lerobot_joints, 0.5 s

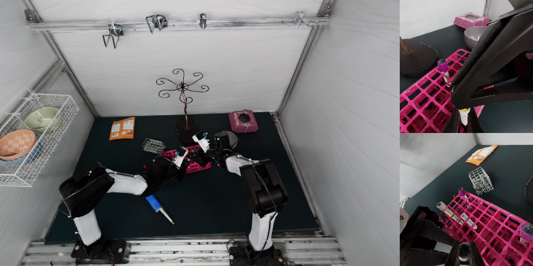R joints 19 108 60 12 -53 -1, 382 -29 117, 19 91 -37, 81 -35 -46, 14. L joints -42 107 45 39 -3 -1, 366 -15 83, 72 -58 -39, -62 -78 1, 11. Camera -112 -110 876, 64 5 -77, 6 -100 -1
{"right_j1.pos": 18.9, "right_j2.pos": 108.0, "right_j3.pos": 59.9, "right_j4.pos": 11.9, "right_j5.pos": -53.0, "right_j6.pos": -0.7, "right_grip.pos": 15, "left_j1.pos": -42.3, "left_j2.pos": 106.9, "left_j3.pos": 45.1, "left_j4.pos": 38.5, "left_j5.pos": -3.4, "left_j6.pos": -1.4, "left_grip.pos": 12}

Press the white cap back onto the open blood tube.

{"right_j1.pos": 20.4, "right_j2.pos": 104.9, "right_j3.pos": 56.3, "right_j4.pos": 7.9, "right_j5.pos": -53.0, "right_j6.pos": -4.7, "right_grip.pos": 0, "left_j1.pos": -42.4, "left_j2.pos": 106.9, "left_j3.pos": 45.1, "left_j4.pos": 38.5, "left_j5.pos": -3.7, "left_j6.pos": -1.5, "left_grip.pos": 0}
